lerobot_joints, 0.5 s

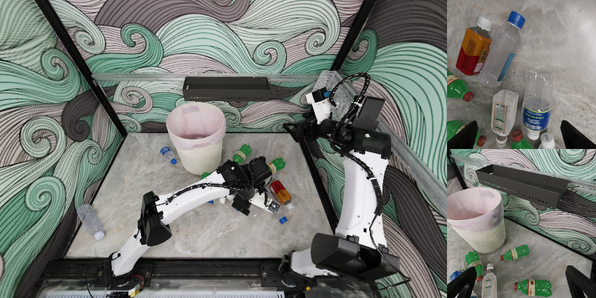R joints -20 88 106 -52 -50 -26, 392 -308 418, 77 53 -35, 57 -82 0, 94. L joints -62 134 137 -71 3 62, 233 -179 152, 13 -35 -93, -78 54 -31, 93. Camera -59 -63 801, 65 0 -76, 0 -100 0
{"right_j1.pos": -19.6, "right_j2.pos": 87.7, "right_j3.pos": 106.1, "right_j4.pos": -52.0, "right_j5.pos": -49.6, "right_j6.pos": -26.0, "right_grip.pos": 100, "left_j1.pos": -62.2, "left_j2.pos": 134.3, "left_j3.pos": 136.7, "left_j4.pos": -70.9, "left_j5.pos": 2.6, "left_j6.pos": 62.5, "left_grip.pos": 98}

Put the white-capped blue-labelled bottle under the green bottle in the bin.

{"right_j1.pos": -19.6, "right_j2.pos": 87.7, "right_j3.pos": 106.1, "right_j4.pos": -52.0, "right_j5.pos": -49.6, "right_j6.pos": -26.0, "right_grip.pos": 100, "left_j1.pos": -63.7, "left_j2.pos": 136.4, "left_j3.pos": 137.4, "left_j4.pos": -74.1, "left_j5.pos": 1.4, "left_j6.pos": 64.9, "left_grip.pos": 100}
